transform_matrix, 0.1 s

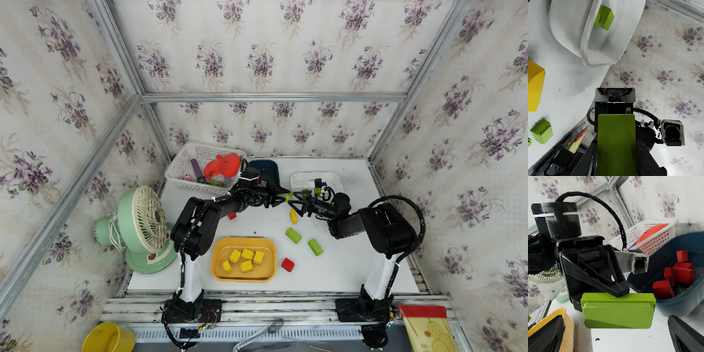R 379 -72 148, 41 91 1, 79 -35 -50, 89. L 393 -41 149, 12 -95 -30, 46 -21 86, 31. Camera -123 64 889, 64 -1 -77, -1 -100 1
right matrix: 0.453 0.790 0.412 0.379 -0.215 -0.352 0.911 -0.072 0.865 -0.502 0.010 0.148; gripper: 0.089
left matrix: 0.880 0.459 0.121 0.393 0.241 -0.211 -0.947 -0.041 -0.409 0.863 -0.296 0.149; gripper: 0.031

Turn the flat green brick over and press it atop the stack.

right matrix: 0.459 0.785 0.416 0.384 -0.217 -0.355 0.909 -0.064 0.861 -0.508 0.007 0.148
left matrix: 0.880 0.459 0.121 0.393 0.240 -0.211 -0.947 -0.041 -0.409 0.863 -0.296 0.149; gripper: 0.000
